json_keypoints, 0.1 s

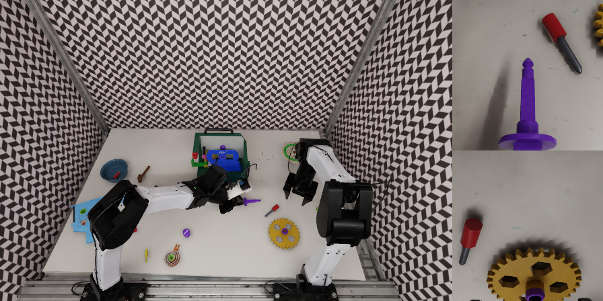R 291 -306 105, -19 7 -98, -47 -88 3, 55. L 302 -107 67, 16 -73 -66, -98 -22 1, 9. Camera -109 -52 870, 64 0 -77, 0 -100 0
{"right": {"points": [313.8, -314.8, 222.5, 308.1, -273.6, 103.9, 273.0, -339.3, 106.2]}, "left": {"points": [282.8, -19.3, 146.4, 287.9, -110.4, 67.1, 316.0, -104.1, 66.9]}}

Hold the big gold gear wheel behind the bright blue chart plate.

{"right": {"points": [312.6, -317.3, 221.3, 296.2, -271.0, 105.5, 260.7, -337.7, 108.5]}, "left": {"points": [282.3, -19.0, 143.8, 291.3, -108.7, 64.0, 310.8, -104.3, 63.8]}}
